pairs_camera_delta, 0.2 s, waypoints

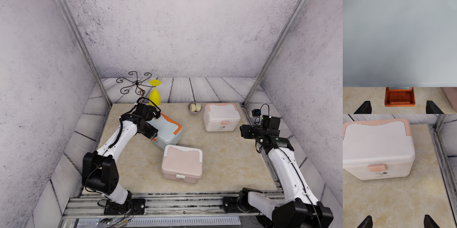R 416 79 796, 3 -15 99, 100 5 -3, 58. L -115 110 853, 26 34 90, 79 46 -41, 58. Camera 900, 1 -65 -76

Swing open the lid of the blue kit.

R: position x=+0 y=+0 z=+0 rotation rx=+0.1 ry=+0.1 rz=+0.0 grip=+1 | L: position x=-3 y=+6 z=-2 rotation rx=-1.7 ry=-1.2 rz=+1.7 grip=+1
